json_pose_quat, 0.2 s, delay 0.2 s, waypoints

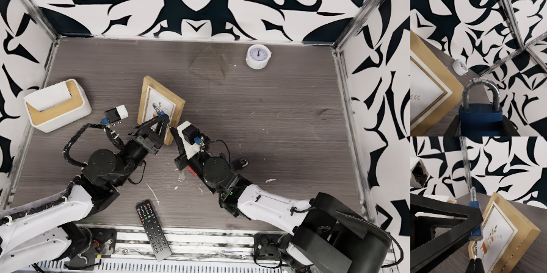R 287 34 184, 74 67 -7, 66 -74 -11, 1. L 314 68 204, 84 -54 -1, -31 -50 81, 37. Camera 66 -47 777, 34 0 -94, 3 -100 1
{"right": {"position": [0.287, 0.034, 0.184], "rotation": [0.283, -0.696, -0.224, -0.621], "gripper": 0.001}, "left": {"position": [0.314, 0.068, 0.204], "rotation": [0.481, 0.699, 0.133, 0.512], "gripper": 0.037}}

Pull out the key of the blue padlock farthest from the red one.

{"right": {"position": [0.285, 0.032, 0.178], "rotation": [0.276, -0.702, -0.230, -0.615], "gripper": 0.000}, "left": {"position": [0.322, 0.078, 0.208], "rotation": [0.470, 0.691, 0.151, 0.527], "gripper": 0.000}}
